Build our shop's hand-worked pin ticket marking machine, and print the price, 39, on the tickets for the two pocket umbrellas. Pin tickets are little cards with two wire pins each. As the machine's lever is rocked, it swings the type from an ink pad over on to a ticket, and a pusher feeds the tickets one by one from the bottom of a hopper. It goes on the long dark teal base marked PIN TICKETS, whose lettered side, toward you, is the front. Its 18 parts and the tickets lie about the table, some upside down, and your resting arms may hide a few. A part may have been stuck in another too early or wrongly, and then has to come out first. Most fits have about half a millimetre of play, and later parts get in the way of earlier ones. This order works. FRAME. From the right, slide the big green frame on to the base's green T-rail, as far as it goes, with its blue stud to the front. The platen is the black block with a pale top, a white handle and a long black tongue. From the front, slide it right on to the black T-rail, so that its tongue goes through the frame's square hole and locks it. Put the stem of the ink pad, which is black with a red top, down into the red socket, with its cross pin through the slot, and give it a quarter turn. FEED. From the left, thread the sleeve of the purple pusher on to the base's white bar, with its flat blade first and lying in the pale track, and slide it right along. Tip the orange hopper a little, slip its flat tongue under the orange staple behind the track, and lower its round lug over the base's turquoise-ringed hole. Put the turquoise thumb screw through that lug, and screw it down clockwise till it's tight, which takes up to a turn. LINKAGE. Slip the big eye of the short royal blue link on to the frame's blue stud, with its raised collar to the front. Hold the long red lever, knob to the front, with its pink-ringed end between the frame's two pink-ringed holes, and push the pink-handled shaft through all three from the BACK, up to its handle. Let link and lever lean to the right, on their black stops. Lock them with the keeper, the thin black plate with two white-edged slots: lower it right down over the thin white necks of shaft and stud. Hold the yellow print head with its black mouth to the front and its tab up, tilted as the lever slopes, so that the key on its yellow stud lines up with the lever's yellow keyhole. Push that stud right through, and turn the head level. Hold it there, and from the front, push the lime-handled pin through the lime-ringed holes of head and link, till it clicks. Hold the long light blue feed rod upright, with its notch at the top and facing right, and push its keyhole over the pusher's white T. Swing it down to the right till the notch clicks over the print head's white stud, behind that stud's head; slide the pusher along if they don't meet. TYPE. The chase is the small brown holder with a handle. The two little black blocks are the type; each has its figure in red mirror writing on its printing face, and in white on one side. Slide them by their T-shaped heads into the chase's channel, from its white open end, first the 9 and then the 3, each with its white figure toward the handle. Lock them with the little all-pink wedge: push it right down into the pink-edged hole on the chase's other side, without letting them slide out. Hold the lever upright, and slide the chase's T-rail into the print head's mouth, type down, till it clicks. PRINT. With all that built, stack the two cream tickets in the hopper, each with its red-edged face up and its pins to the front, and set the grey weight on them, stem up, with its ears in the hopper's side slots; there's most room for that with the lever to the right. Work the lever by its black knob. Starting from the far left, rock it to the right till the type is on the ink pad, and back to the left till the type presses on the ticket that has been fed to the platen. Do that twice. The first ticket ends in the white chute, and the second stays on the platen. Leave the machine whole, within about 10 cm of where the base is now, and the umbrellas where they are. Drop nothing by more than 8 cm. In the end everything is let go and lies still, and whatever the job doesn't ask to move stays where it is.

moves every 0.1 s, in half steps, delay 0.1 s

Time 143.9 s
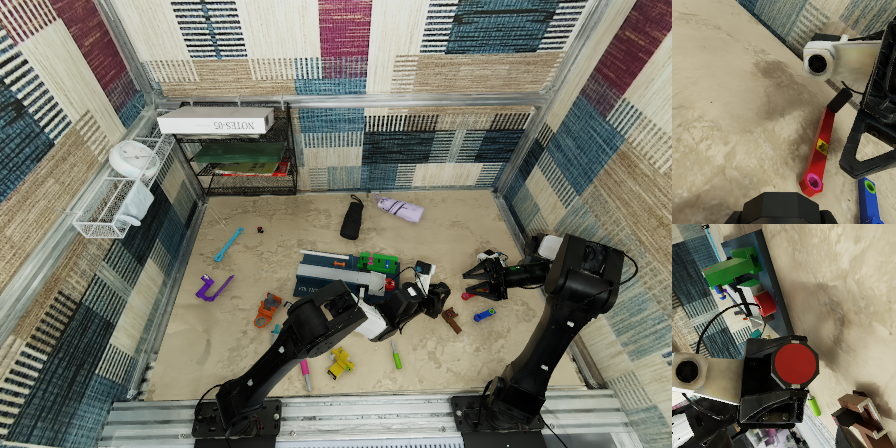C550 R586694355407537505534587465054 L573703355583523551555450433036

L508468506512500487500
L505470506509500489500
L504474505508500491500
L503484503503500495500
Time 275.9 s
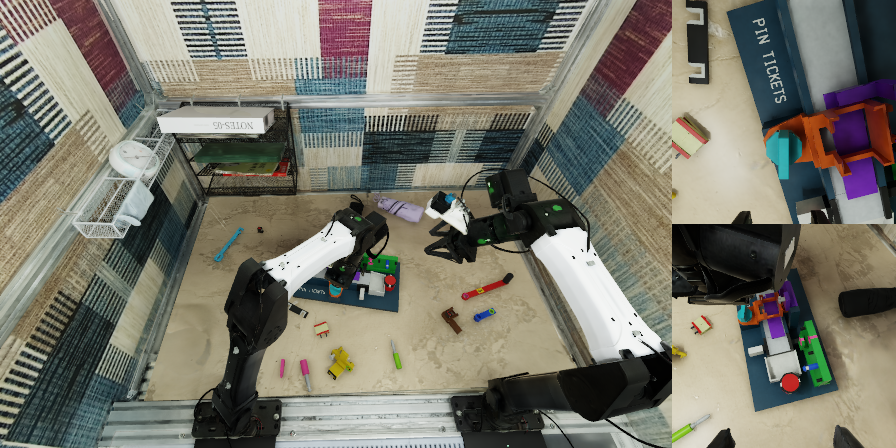C550 R549642353433569528539500592052 L496685352481598511542498591029

L493520511503498510500
L493520511502498512500
L493520511503500510500
L493516511503500510500
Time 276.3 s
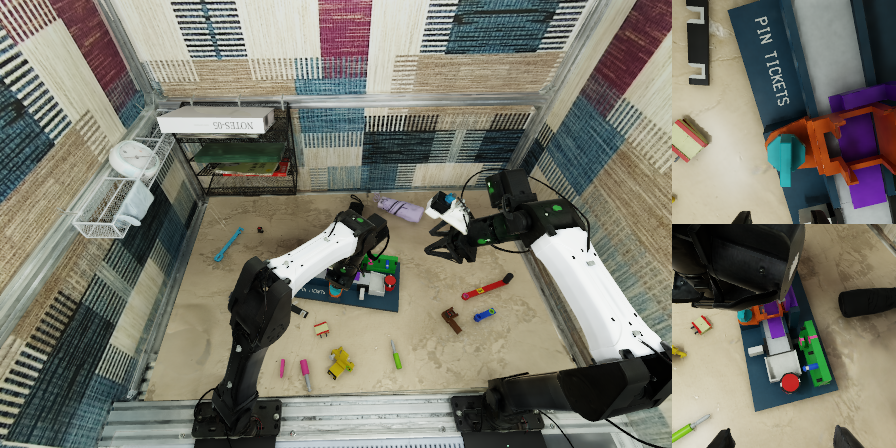C550 R549642353433569528539500592052 L496688352479597509542501591029

L493510511505500509500
L493506511506500508500
L493504511506500508500
L495504512506500508500
L496504511506500508500
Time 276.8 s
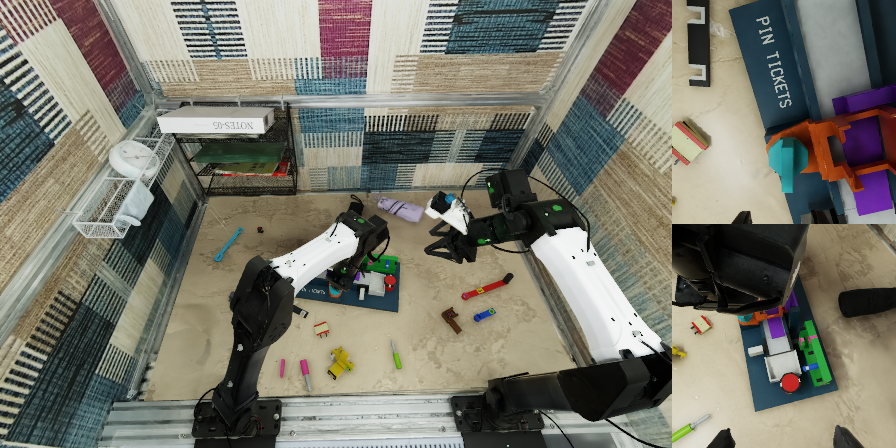C550 R549642353433569528539500592052 L495688352478597509542501591029

L496504508505500506500
L498502507
L500498506
L501498504
